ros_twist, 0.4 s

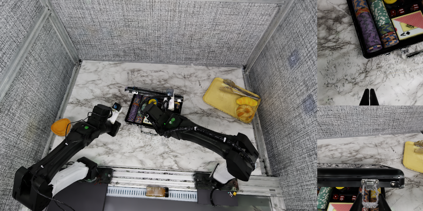R 308 -65 229, 88 -15 -45, -16 -99 2, 21. L 235 196 121, 50 -26 -82, -45 -89 0, 0. Camera -139 -39 992, 49 3 -87, 5 -100 0

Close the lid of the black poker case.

right_twist: {linear: {x: -0.116, y: 0.018, z: -0.161}, angular: {x: 0.00, y: -0.01, z: -0.01}}
right_gripper: {position: 0.010}
left_twist: {linear: {x: 0.000, y: 0.000, z: 0.000}, angular: {x: 0.00, y: 0.00, z: 0.00}}
left_gripper: {position: 0.000}
